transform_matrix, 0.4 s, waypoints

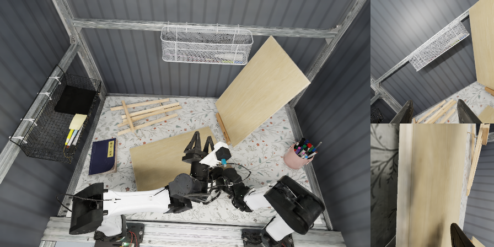R 263 -55 32, 60 63 -50, 46 24 86, 46. L 250 -13 378, 98 -8 17, 3 -81 -58, 46. Camera -91 33 953, 57 2 -82, 5 -100 1
right matrix: -0.656 0.456 0.601 0.263 0.742 0.241 0.626 -0.055 0.141 0.856 -0.497 0.032; gripper: 0.046
left matrix: -0.180 0.035 0.983 0.250 -0.580 -0.811 -0.078 -0.013 0.794 -0.584 0.166 0.378; gripper: 0.046

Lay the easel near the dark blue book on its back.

right matrix: -0.593 0.652 0.473 0.214 0.795 0.380 0.473 -0.087 0.129 0.656 -0.743 0.023; gripper: 0.060
left matrix: -0.180 0.035 0.983 0.250 -0.580 -0.811 -0.078 -0.013 0.795 -0.584 0.166 0.378
